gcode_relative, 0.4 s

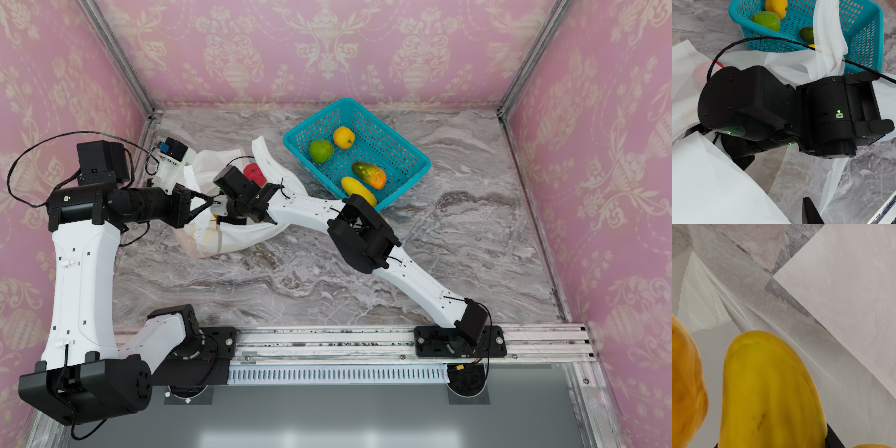R 337 284 29, 29 67 -68, 93 -4 36, 42. L 228 239 260, 51 -54 -67, -53 -81 25, 20. Camera -164 -15 872, 48 -1 -88, -1 -100 1

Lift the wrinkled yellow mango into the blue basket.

T1 G91 G1 X-7.9 Y-14.4 Z52.3 A-0.2 B0.1 C-0.4 S36.8
T2 G91 G1 X0.0 Y0.0 Z0.0 A0.0 B0.0 C0.0 S10.7
